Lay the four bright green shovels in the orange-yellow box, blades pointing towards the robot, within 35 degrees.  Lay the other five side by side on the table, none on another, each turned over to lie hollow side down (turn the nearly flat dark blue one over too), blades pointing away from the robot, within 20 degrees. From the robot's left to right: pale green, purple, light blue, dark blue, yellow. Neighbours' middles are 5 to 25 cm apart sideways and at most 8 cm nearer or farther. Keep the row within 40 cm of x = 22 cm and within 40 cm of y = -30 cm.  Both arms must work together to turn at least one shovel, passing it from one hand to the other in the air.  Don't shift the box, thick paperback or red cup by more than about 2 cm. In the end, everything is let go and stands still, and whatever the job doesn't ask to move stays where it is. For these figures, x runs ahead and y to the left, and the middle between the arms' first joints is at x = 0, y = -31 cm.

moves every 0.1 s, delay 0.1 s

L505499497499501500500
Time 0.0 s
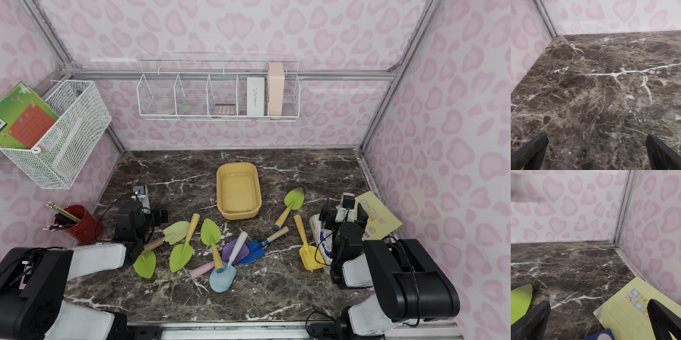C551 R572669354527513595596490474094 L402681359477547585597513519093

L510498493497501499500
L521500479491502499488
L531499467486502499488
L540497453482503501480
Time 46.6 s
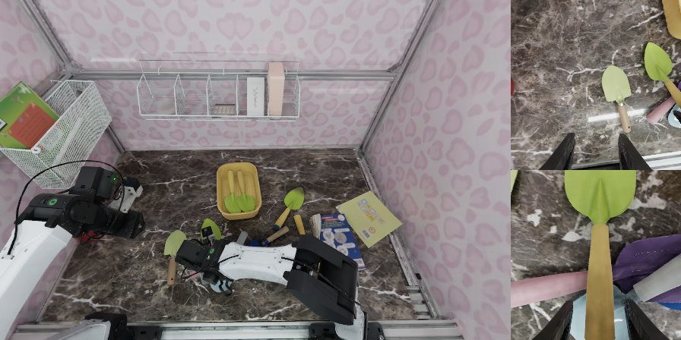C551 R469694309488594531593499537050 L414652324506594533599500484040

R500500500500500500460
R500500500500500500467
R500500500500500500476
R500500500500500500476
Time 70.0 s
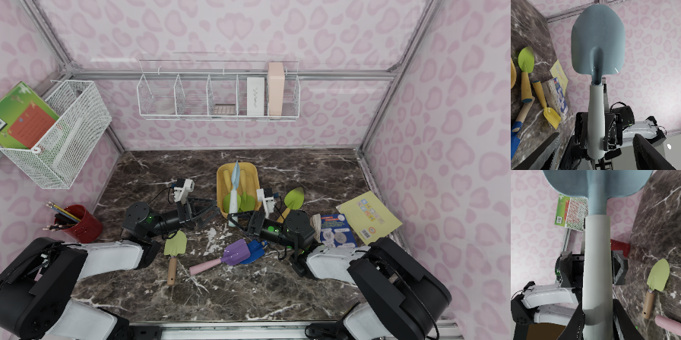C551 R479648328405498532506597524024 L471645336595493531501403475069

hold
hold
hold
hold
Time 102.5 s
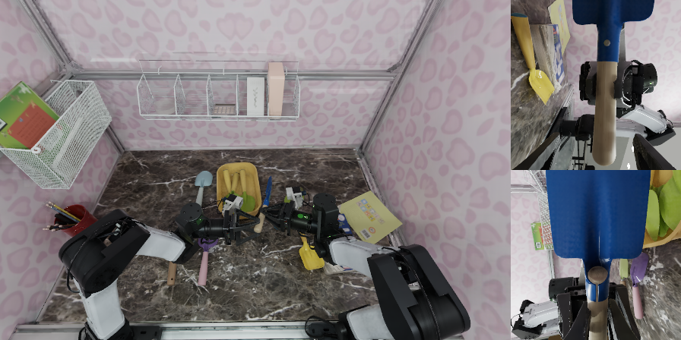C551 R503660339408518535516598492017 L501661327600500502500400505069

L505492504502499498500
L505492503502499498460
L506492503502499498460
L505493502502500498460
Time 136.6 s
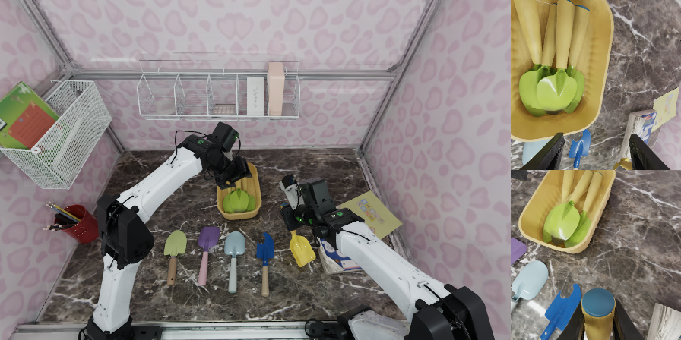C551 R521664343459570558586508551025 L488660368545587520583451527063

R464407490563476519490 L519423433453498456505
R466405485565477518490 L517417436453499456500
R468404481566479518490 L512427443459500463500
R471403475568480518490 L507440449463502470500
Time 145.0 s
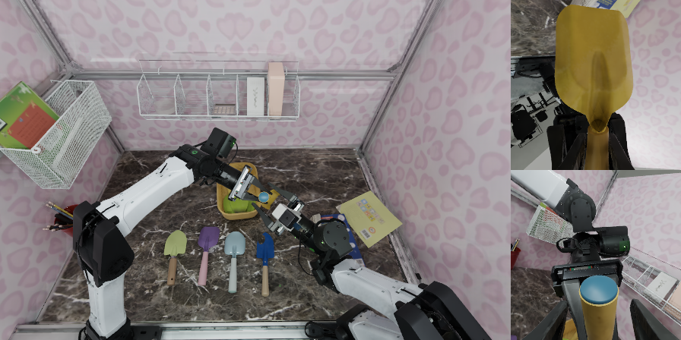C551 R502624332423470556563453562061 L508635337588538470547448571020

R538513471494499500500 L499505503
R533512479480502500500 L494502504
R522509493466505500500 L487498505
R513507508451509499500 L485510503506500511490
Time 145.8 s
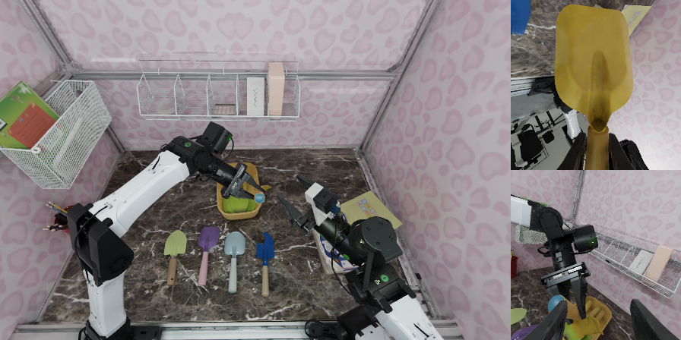C551 R517605328434495575575482564061 L505640336576562480559446560020

R522489510445525486500 L532583471535512546490
R517497507458520488500 L531576478540512542490
R513510504470514490500 L530569484544512538490
R509530500478508492500 L531563484543512531490
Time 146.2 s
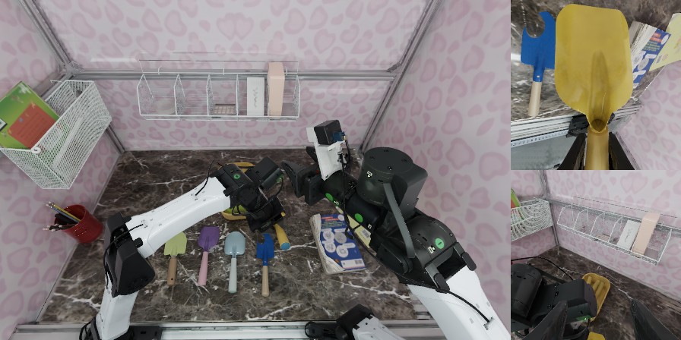C551 R520591333450528582585498553061 L519663320542591496587461530020

R507526496486505495500 L536557484542513525490
R504516496492502498500 L533553487535511517490
R501509497496501499500 L530551489528509512490
R500504498 L515549498519505508490
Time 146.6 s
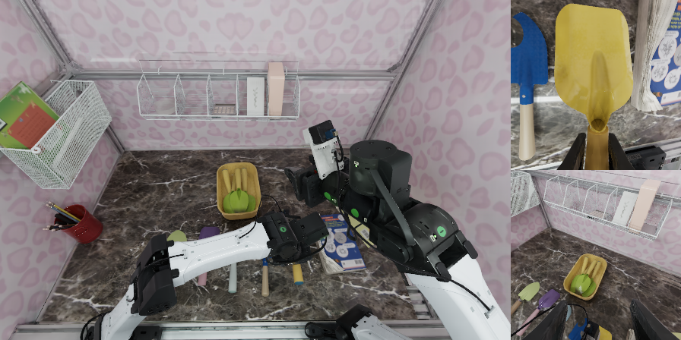C551 R522597332455539580587499549061 L530677310526595518596473505020

R499502499 L500553505512501508490
R499501499 L492549508507499508490
L494541508505499506490
L497533506504499504490
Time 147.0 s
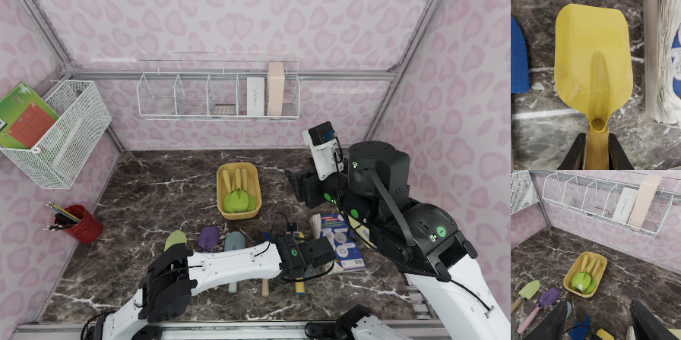C551 R522597332455540580587500549061 L532690308521594527598478499020

L496529505504499504490
L494528504503499504490
L492528503503499505490
L491526503502499506490
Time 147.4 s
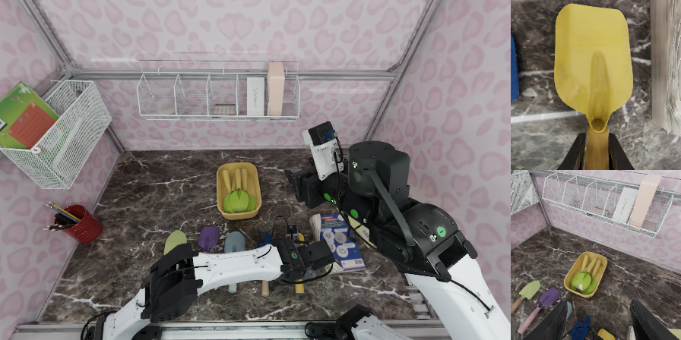C551 R522597332455540580587500549061 L532693309522594528597477499020

L492521503502499505490
L493519503502499505490
L493518503502499505490
L493517503502499505490
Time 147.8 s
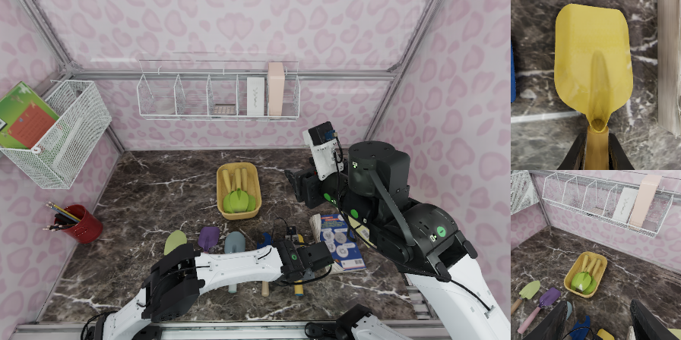C551 R522597332455540580587500549061 L532695309522594528598478499020

L493518503502499505490
L493516502502499505530
L494511501502500503530
L497504501501500502524
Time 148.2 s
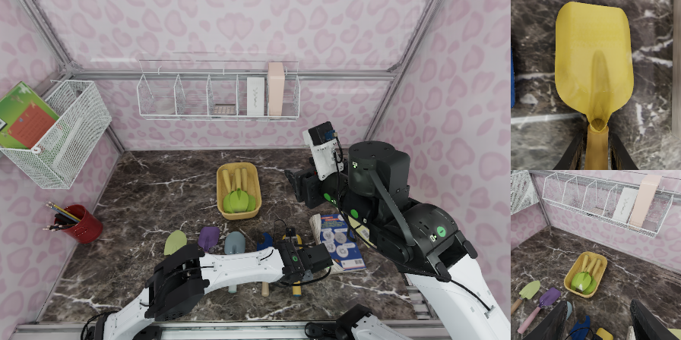C551 R522597332455540580587500549061 L531699309518594529598481499036

hold
L498493499
L497485498
L491464498500500500505
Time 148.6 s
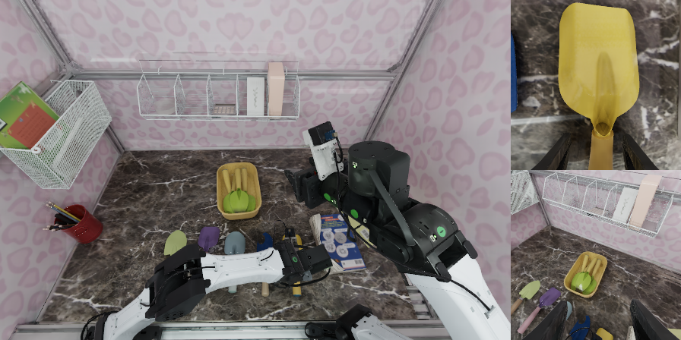C551 R522597332455540580587500549061 L530699310517594530598483499048

L486443497500501500505
L465430500499505499505
L450421504499509496500
L428430507498509496500
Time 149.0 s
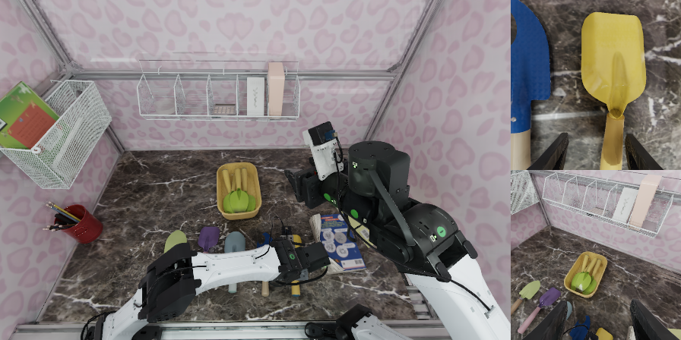C551 R522597332455540580587500549061 L521689309514595529599486497054

L418446508497508498500
L416461505496506500500
L419468502495506500500
L420468500495504499500
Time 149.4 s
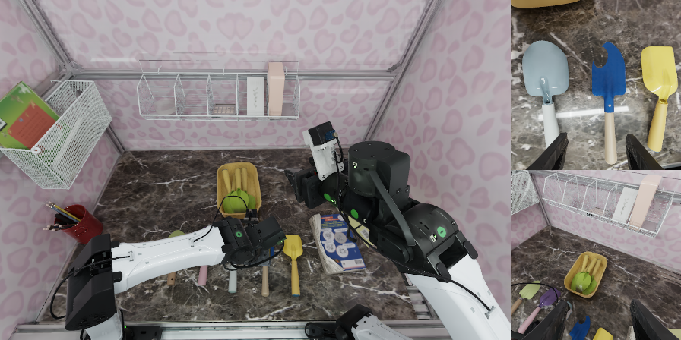C551 R522597332455540580587500549061 L492676314513595527599488495054

L419466499495502498500
L420466500497499497505
L421467500497496496505
L429471501498494496500
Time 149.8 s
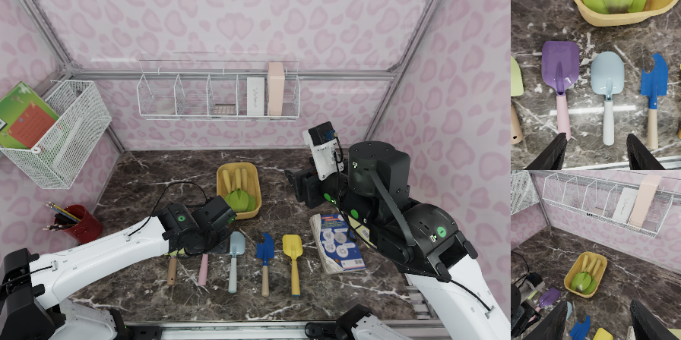C551 R522597332455540580587500549061 L467667318512596527599488500057

L437474501499492495500
L457480499499494495500
L471486496499497496500
L489491493499500496500
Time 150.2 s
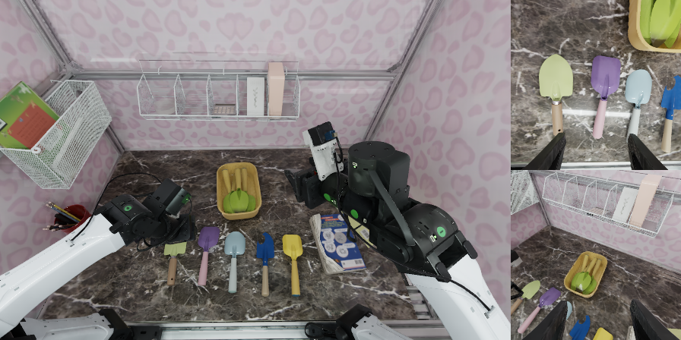C551 R522597332455540580587500549061 L445660322510595530598485514059

L498494492499502496500
L502494492499502496500
L502493493500502496500
L502493493500502496500
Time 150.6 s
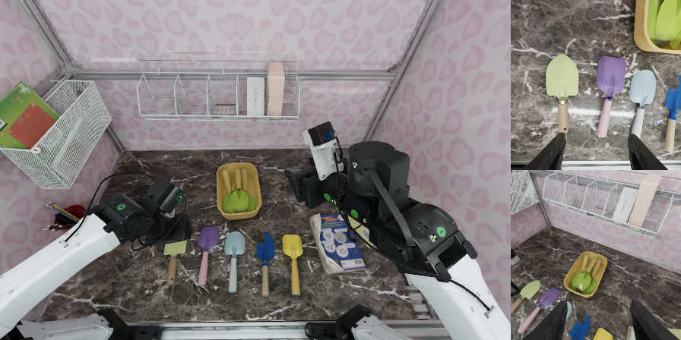C551 R522597332455540580587500549061 L444660321510595529598486513059

L502493493500501496500
L502494494500501496500
L501497496
L501499498
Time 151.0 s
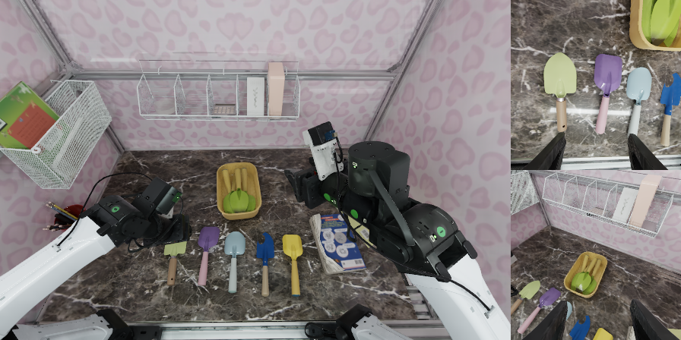C551 R522597332455540580587500549061 L445658320513595529598483512059

hold
hold
hold
hold
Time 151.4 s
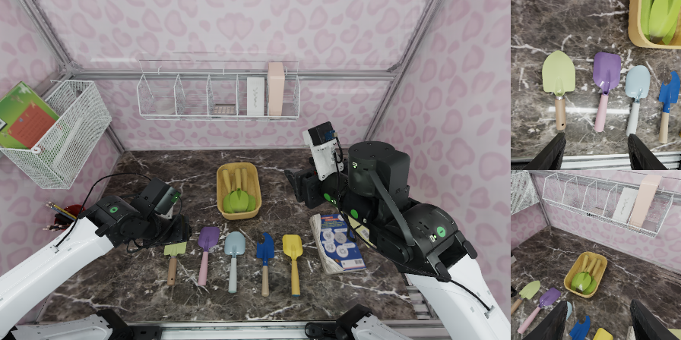C551 R522597332455540580587500549061 L445658319514595528598482512059

hold
hold
hold
hold
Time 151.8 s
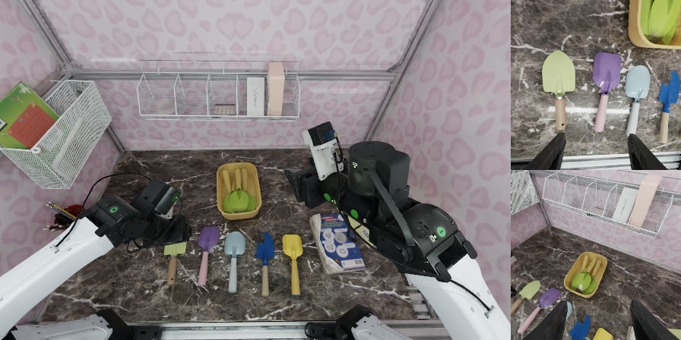C551 R522597332455540580587500549061 L445658319514595528598482512059

hold
hold
hold
hold
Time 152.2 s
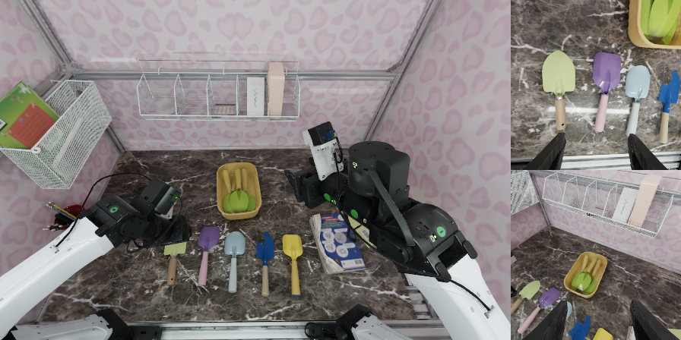C551 R522597332455540580587500549061 L445658319514595528598482512059

hold
hold
hold
hold
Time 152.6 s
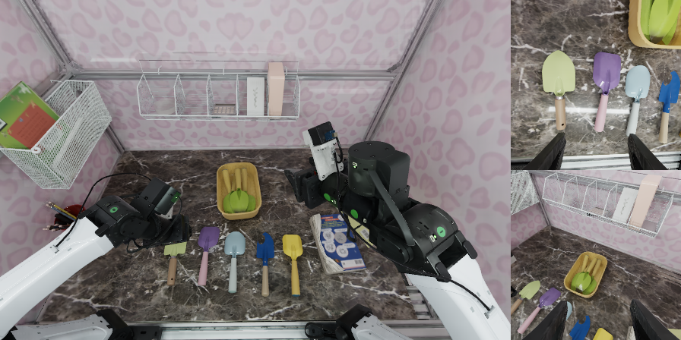C551 R522597332455540580587500549061 L445658319514595528598482512059

done
